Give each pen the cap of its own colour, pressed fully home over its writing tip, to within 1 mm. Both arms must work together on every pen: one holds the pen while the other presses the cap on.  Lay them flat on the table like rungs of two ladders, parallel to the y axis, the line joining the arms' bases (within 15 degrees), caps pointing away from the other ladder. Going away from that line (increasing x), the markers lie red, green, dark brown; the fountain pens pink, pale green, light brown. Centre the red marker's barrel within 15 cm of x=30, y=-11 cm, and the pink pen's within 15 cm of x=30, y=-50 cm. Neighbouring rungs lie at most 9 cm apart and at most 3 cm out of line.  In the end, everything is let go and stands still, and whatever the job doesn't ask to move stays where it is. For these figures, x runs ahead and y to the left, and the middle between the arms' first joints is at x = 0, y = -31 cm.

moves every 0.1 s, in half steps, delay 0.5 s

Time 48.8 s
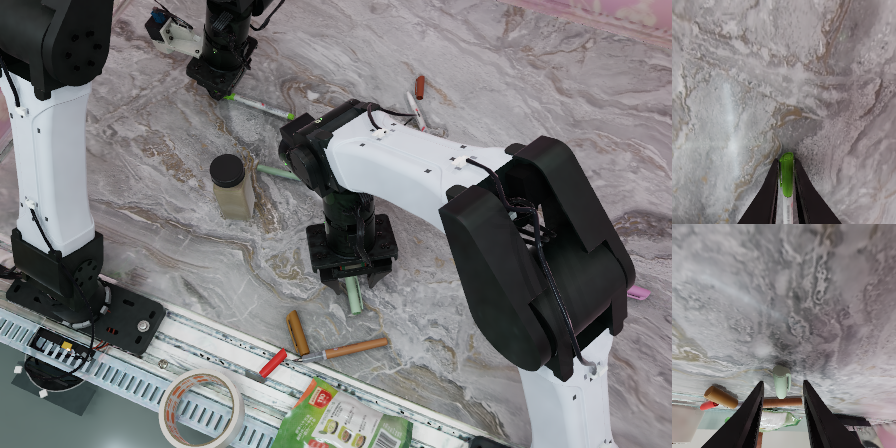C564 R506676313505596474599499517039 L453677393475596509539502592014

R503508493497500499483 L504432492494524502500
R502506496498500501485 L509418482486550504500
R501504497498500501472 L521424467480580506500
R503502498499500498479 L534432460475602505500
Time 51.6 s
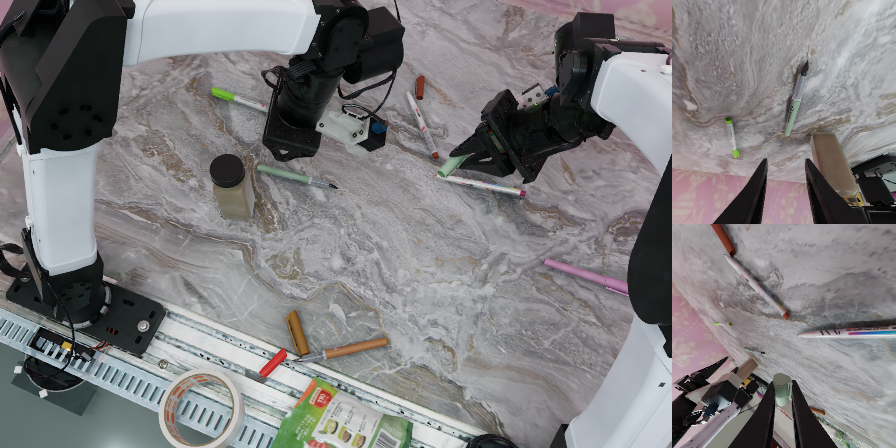C564 R540659352440578517559558444016 L481661357471595508483503402036

R492464510514498503490 L508506494496504493500
R494470509513498501490 L508506494496502493500
R497480507508498502490 L507504496497502495500
R498494504 L505500497
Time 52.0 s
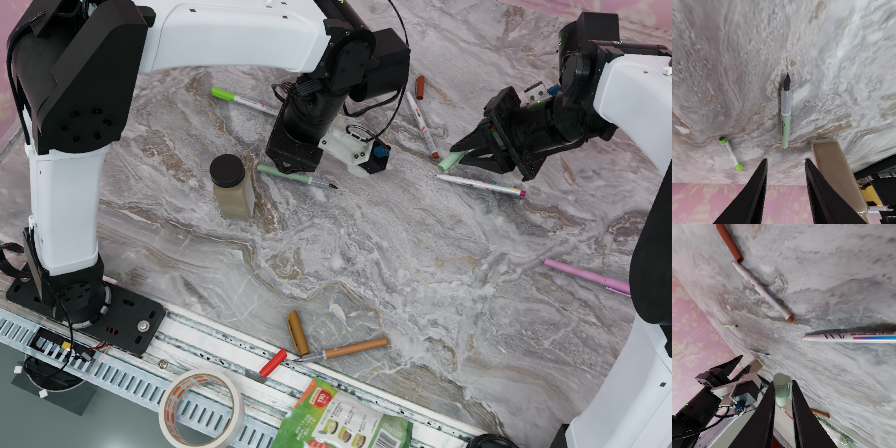C564 R540659353438576519556560443016 L482666356470595508474500403036

R498504501
R500506500
R501506502
R501506502
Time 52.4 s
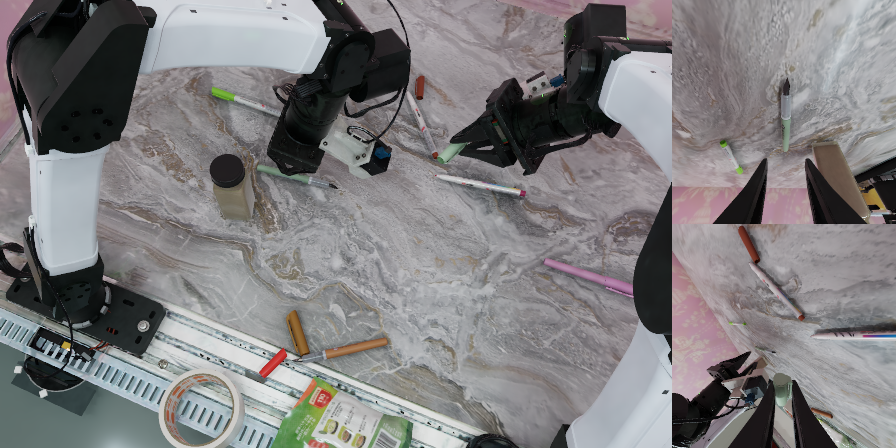C564 R539654354437574523555564447016 L483666356472596507473499404036

R501506502
R500506500
R501508497
R501508497
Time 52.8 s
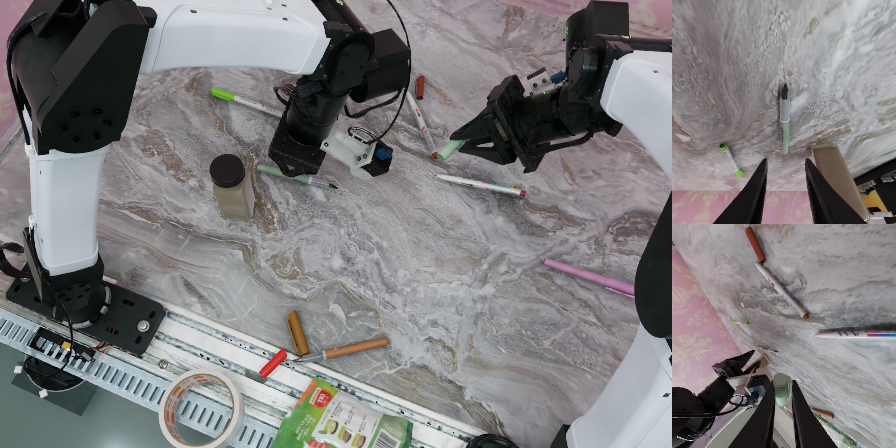C564 R539653355436573524555565448016 L483667355473596506473499404036

R501508497
R502508499
R500506500
hold
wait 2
